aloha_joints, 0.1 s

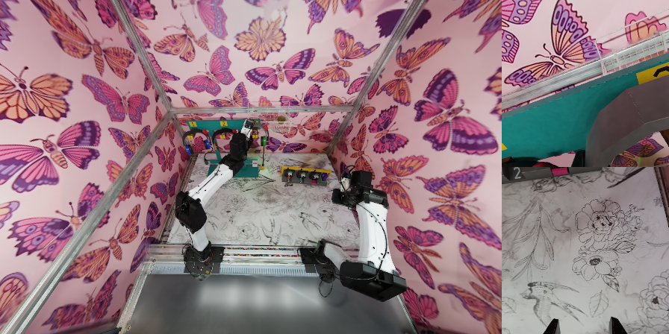R joints -19 61 68 -72 -2 -4, 219 -374 217, 41 -11 -91, -26 -97 0, 33. L joints -31 103 97 7 -32 23, 514 101 412, 100 2 2, 2 -93 -38, 7. Camera -107 35 872, 63 3 -78, 2 -100 -2
[-0.545, 1.799, 1.697, 0.115, -0.552, 0.400, 0.08, -0.332, 1.071, 1.193, -1.264, -0.028, -0.067, 0.36]

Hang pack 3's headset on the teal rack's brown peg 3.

[-0.538, 1.821, 1.632, 0.190, -0.536, 0.402, 0.00, -0.332, 1.071, 1.193, -1.264, -0.028, -0.067, 0.37]
